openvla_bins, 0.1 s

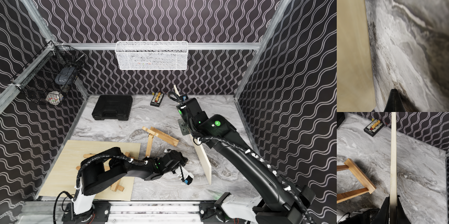R 91 36 633, -2 -11 99, 94 -33 -2, 8. L 96 265 800, 69 4 72, -51 74 44, 0. Camera 800, 0 -63 -78

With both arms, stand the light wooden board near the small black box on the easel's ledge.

129 122 118 126 128 127 0 116 127 116 122 126 123 109
